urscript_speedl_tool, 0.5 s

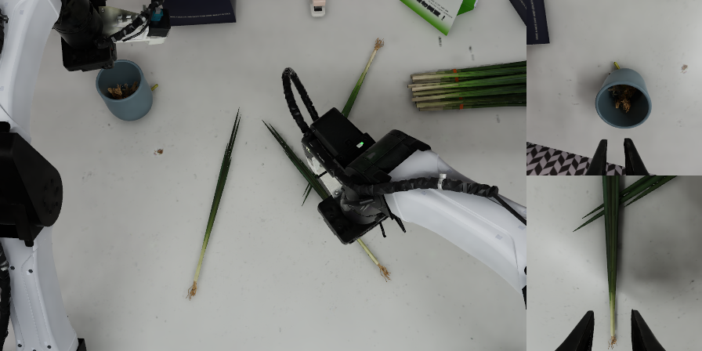R 85 824 242, -6 100 7, 82 1 57, 29. L -277 735 472, 1 99 14, 15 13 -98, 17. Camera 876, -5 93 35, 100 6 0

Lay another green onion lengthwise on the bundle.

speedl(in_tool([0.000, -0.002, 0.067, -0.01, -0.18, 0.00]), a=5) # right
rq_move(175) # right
speedl(in_tool([0.000, 0.000, 0.000, 0.00, 0.00, 0.00]), a=5) # left
rq_move(206) # left
